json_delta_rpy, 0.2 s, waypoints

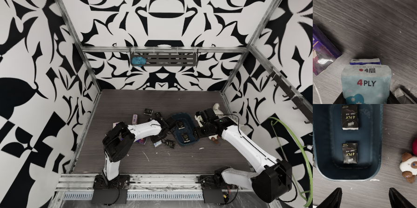R 245 -214 151, 30 9 -95, 26 -97 -1, 67. L 255 55 58, 22 13 -97, 48 -88 -1, 39. Camera -124 64 897, 62 -1 -78, 0 -100 1

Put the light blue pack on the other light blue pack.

{"right": {"position": {"x": 0.2, "y": 0.1, "z": 0.0}}, "left": {"position": {"x": -1.0, "y": 0.7, "z": -7.1}, "rotation": {"roll": 0.2, "pitch": 0.5, "yaw": -0.5}, "grip": 0.39}}
